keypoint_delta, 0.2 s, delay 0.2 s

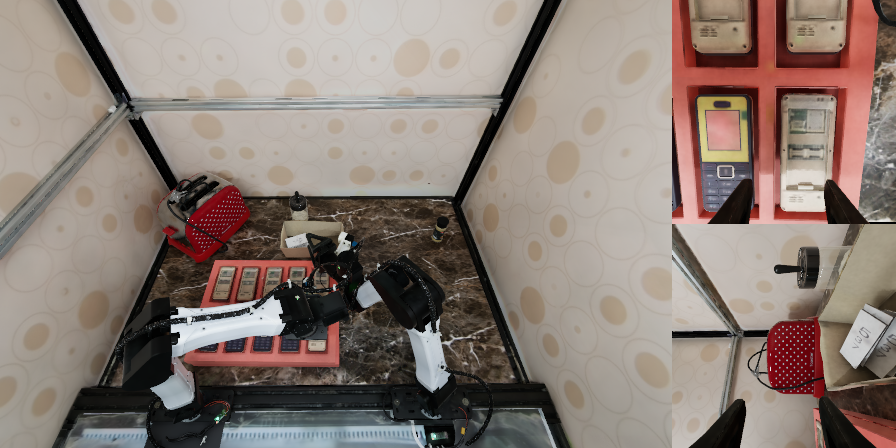R -76 747 551, -65 0 76, 0 100 0, 55. L -67 784 295, 1 95 30, 100 -1 0, 50. Camera 885, 0 77 64, 100 0 0

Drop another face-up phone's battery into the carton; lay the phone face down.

R500500500500495500500504500 L465506503511501498489500500
